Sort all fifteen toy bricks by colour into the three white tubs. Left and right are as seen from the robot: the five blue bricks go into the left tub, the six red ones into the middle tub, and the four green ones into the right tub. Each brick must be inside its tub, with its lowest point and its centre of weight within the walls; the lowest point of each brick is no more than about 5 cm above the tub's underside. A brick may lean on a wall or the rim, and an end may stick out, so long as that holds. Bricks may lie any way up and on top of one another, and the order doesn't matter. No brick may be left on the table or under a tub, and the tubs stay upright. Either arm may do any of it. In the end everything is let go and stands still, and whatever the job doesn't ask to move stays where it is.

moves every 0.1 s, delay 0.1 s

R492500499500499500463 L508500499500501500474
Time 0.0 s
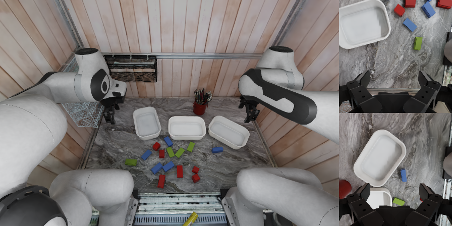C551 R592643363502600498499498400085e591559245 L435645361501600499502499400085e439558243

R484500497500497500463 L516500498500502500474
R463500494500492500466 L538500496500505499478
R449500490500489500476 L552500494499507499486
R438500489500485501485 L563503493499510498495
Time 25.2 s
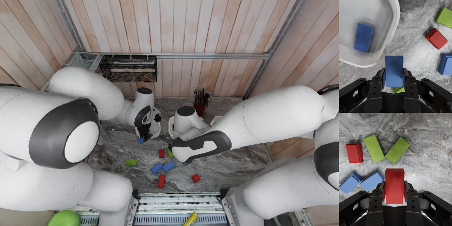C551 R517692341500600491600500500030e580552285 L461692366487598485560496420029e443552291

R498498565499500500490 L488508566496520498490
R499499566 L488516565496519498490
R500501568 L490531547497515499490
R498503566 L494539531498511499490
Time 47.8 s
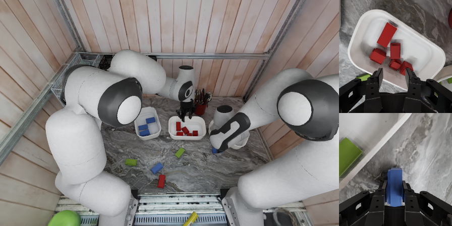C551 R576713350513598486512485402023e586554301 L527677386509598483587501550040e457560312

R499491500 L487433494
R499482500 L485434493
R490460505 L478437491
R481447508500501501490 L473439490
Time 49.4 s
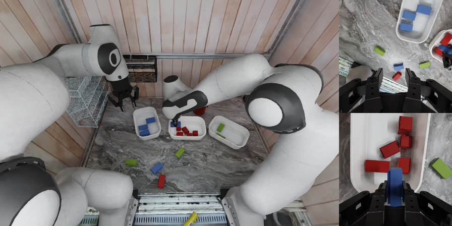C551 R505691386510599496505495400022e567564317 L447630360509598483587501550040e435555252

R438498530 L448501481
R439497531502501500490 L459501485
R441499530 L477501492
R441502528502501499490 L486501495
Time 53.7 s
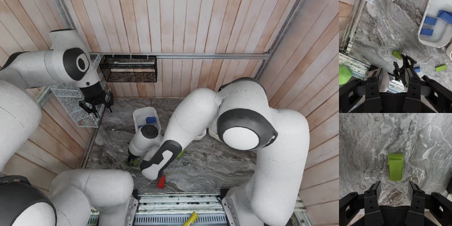C551 R445701331457590504490500401048e547570309 L427630353509598483587501550040e435558245

hold
hold
R498500499
hold
hold
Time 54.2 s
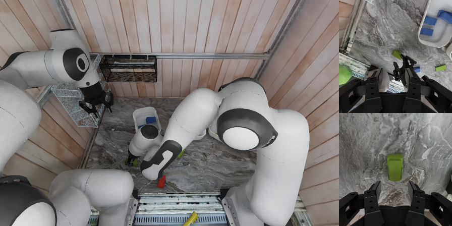C551 R445702331457590504490500400048e547570309 L427630353509598483587501550040e435558245

hold
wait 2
R500511500
R501522500500500501500
R500529500
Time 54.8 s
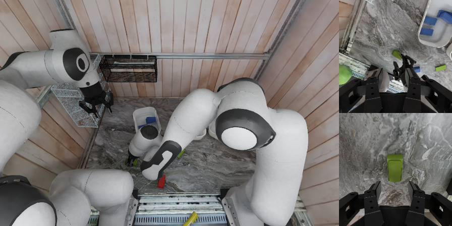C551 R445706331457590504490500401048e545572310 L427630353509598483587501550040e435558245

R500526500
R499515501
R499508500
R499504501500500500460
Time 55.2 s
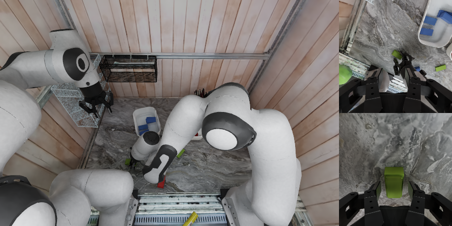C551 R445714331456590504490500401048e540577313 L427630353509598483587501550040e435558245

R500503501500500500460
R499501501500499500460
R500500500500499500464
R500500500500500500470
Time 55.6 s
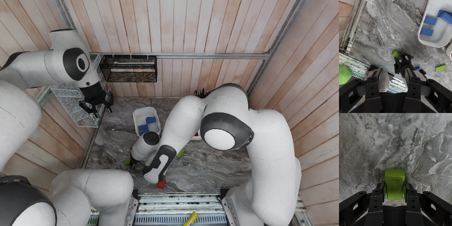C551 R445714331456590504490500400029e539578313 L427630353509598483587501550040e435558245

R500500500500500500471
R500500500500500500471
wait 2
R501491500
R501481500
R510459503499502499490
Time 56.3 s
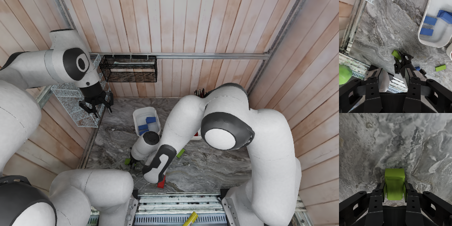C551 R445711331456590504490500400029e543575312 L427630353509598483587501550040e435558245

R518445506497505498490
R538448515496508497490
R551460520495510496490
R562481524494511495490 L508500496500501500506
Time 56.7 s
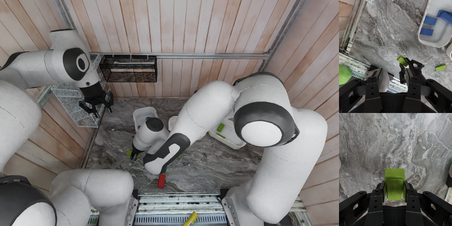C551 R458691337460591504479495402029e559563307 L427630353509598483587501550040e435558244

R564489524493512495490 L516500492500503500506
R564495524493514495490 L534500481500508501500
R564498525494515495490 L547499474500512501500
R563499524494516494490 L557500469500516502500
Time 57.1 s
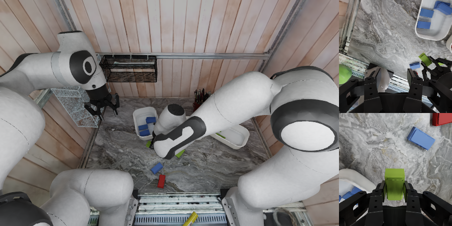C551 R485689349467594503458488410029e572555299 L440630346506598482592501539047e434561239

R563499524494517494490 L557500469500518502500
R563499526494517494490 L557501469499521502500
R564500527495517494490 L557501469499523502500
R564501527495518494490 L551517472498524502500
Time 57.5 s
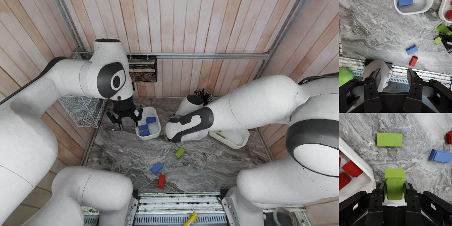C551 R511689360476597502435485426029e576553289 L464630333498598481600504509047e430565233

R564500526495518493490 L546533475497524502500
R564500526496518492490 L533553483496525501500
R564499527496518493490 L526559489496525501500
R564500526497517493490 L516563493495524501500
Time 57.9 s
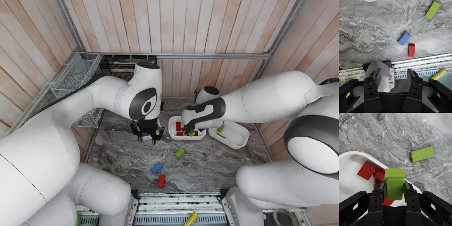C551 R538689371485599501416488448029e578552288 L479649325487597479596506471047e428563238

R564500526497517493490 L513564495495524501500
R563500528498516494490 L510565497495522501500
R562501528498514495490 L508566498495521501500
R563504528498513495490 L505565500495519501500
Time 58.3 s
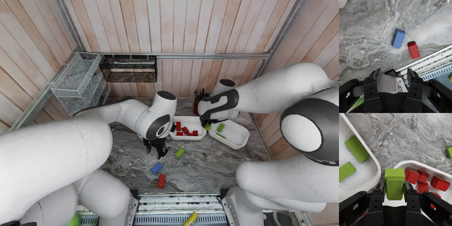C551 R565689382493600501405494470029e583553293 L482676322478595477580504440047e434555255

R561507527498512495490 L504564501495517500500
R547514521499509496490 L503551501497512500500
R534520515500506497490 L502539502498508500500
R514518507500503498490 L501521502499504501500
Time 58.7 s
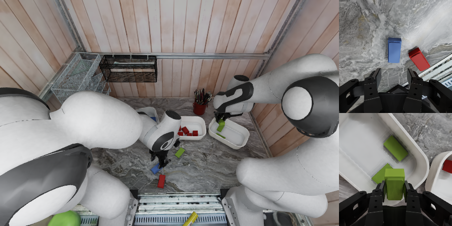C551 R585694391499600500401499484029e591554303 L483698322474594476568500426047e446551276

R506513503 L501513501499502501500
R501504501 L502504502
L501501501
L501500501
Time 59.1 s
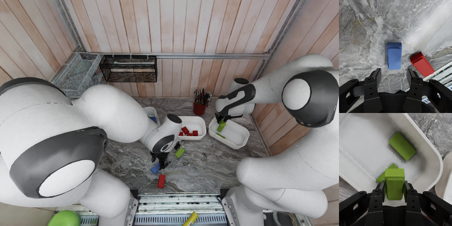C551 R587697392499600499401499484029e594556308 L483702322473593476566500425047e449551283

hold
R501507500 L500510501
R501515500 L500521501
R500521500 L501529501
R500520500 L501527501
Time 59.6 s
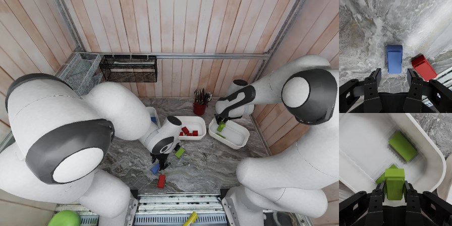C551 R587702392499600499401499485029e595557311 L483709322473593476566500425047e452552289

R501511501 L501517502
R500506501 L501510501
R500503501500500500514 L501505501501500500460
R500504501500500500511 L501504501501500500460
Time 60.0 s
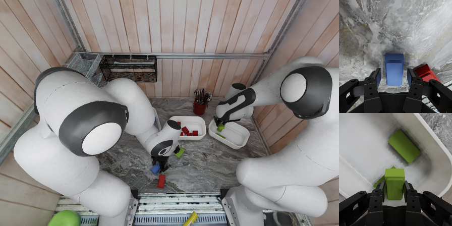C551 R587706392499600499401499484029e598559315 L483714322473593476566500425043e455554298

R500502501500500500511 L500502501500500500460
R500501501500500500505 L500501500500500500466
L500501500500500500471
L500501500500500500471
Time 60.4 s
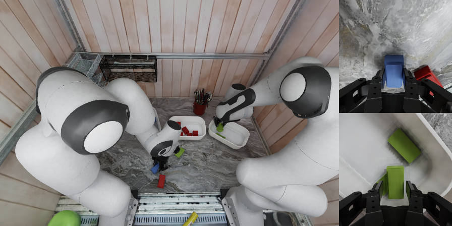C551 R587706392499600499401499484040e598559315 L483714323473593477566501425029e455554297

L500501500500500500471
R500491500 L500492500
R499482499 L500482500
R482472487500488500508 L496460510500495500490
R465469475499476501508 L493446518501490500490
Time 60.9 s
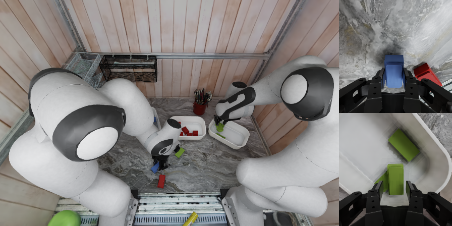C551 R585700391500600500403500477042e594557309 L483707324474593476569501427029e452553291

R452479466499466502506 L485452538501482499490
R452487466499460502500 L480466551501476498490
R455498468499458503500 L476486562499472498490
R458499470499458503500 L478493564499471499490
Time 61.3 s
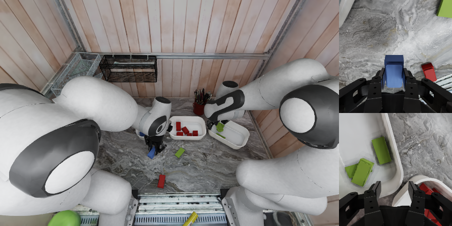C551 R564694377498600498431497427048e584553296 L475692344485595471589500455029e445551285

R461498473499458503500 L481497563498472501490
R461499473500458503500 L480498563498473501490
R461500473500459504500 L479499560497478501490
R462500473500459504500 L481501557497482500490
